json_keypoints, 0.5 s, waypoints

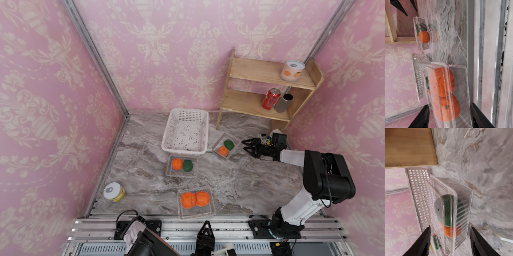R 401 -249 77, 56 67 -48, -32 -36 -88, 50. L -1 6 69, 89 -21 -40, -40 4 -92, 51. Camera -53 66 798, 63 0 -77, 0 -100 0
{"right": {"points": [334.1, -329.9, 135.1, 412.4, -236.2, 108.1, 390.1, -261.8, 46.4]}, "left": {"points": [-108.2, 31.2, 117.0, -15.5, 7.3, 36.3, 13.1, 4.3, 101.6]}}

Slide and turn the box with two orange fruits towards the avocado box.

{"right": {"points": [334.1, -329.8, 135.2, 412.4, -236.1, 108.3, 390.1, -261.6, 46.6]}, "left": {"points": [-105.0, 31.5, 117.9, -7.2, 8.8, 43.5, 16.4, 3.1, 108.8]}}
